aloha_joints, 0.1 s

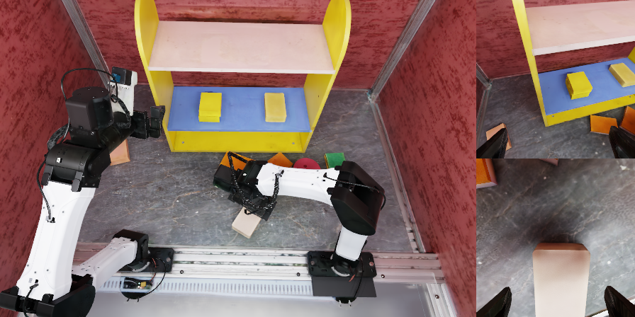R joints 65 102 71 -59 11 95, 163 -36 72, 17 -10 -98, -50 -87 0, 85. L joints -10 52 77 -49 2 0, 271 246 400, 89 -20 -41, -22 -98 0, 91. Camera -191 22 923, 53 -1 -85, 2 -100 2
[-0.176, 0.916, 1.352, -0.847, 0.037, 0.005, 0.99, 1.134, 1.785, 1.235, -1.028, 0.188, 1.658, 0.93]

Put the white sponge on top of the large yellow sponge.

[-0.176, 0.916, 1.352, -0.847, 0.037, 0.005, 1.00, 1.122, 1.813, 1.172, -0.940, 0.195, 1.653, 0.93]
